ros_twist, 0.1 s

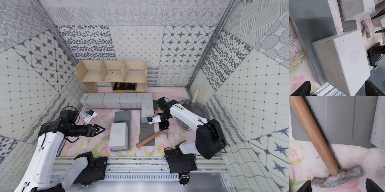R 194 -191 98, -11 20 -97, 99 -3 -11, 69. L 160 213 206, 20 -69 -70, -30 -72 62, 70. Camera -75 -44 804, 63 -6 -78, -10 -100 0

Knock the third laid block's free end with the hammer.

right_twist: {linear: {x: -0.032, y: 0.025, z: -0.038}, angular: {x: -0.17, y: -0.24, z: 0.64}}
right_gripper: {position: 0.070}
left_twist: {linear: {x: 0.000, y: -0.005, z: 0.003}, angular: {x: 0.02, y: -0.02, z: 0.03}}
left_gripper: {position: 0.070}
